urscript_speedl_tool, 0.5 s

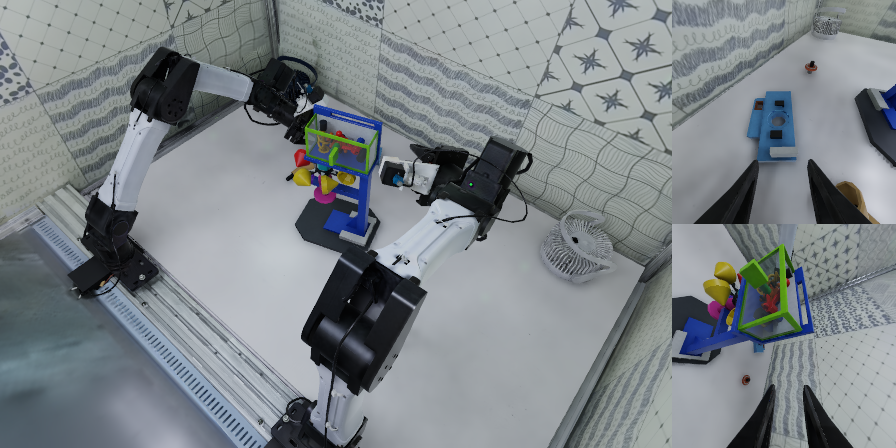R 139 567 594, -44 25 86, 24 -89 38, 26. L -33 801 915, 84 49 -21, -21 -6 -98, 49. Camera 856, 0 79 62, 100 0 0

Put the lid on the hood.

speedl(in_tool([0.000, 0.000, 0.000, 0.00, 0.00, 0.00]), a=5) # right
rq_move(181) # right
speedl(in_tool([-0.008, 0.001, 0.029, -0.01, -0.01, 0.00]), a=5) # left
rq_move(115) # left
